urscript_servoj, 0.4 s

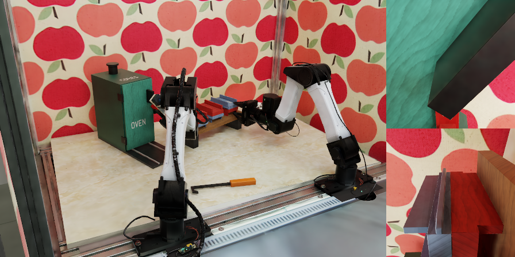R joints 7 126 50 76 -11 90, 523 -209 106, 95 30 0, 1 0 -100, 45. L joints -30 127 70 59 -50 -38, 534 138 148, 94 33 0, 25 -73 63, 10. Camera -699 577 632, 83 -40 -40, -43 -90 0
servoj([0.1164, 2.1956, 0.8722, 1.3299, -0.1955, 1.5694]) # right
rq_move(131) # right
servoj([-0.5322, 2.2233, 1.2135, 1.0317, -0.8678, -0.6718]) # left
rq_move(228) # left

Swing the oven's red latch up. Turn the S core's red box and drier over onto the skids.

rq_move(128) # right
servoj([-0.5433, 2.2204, 1.2277, 0.9912, -0.8875, -0.2500]) # left
rq_move(255) # left
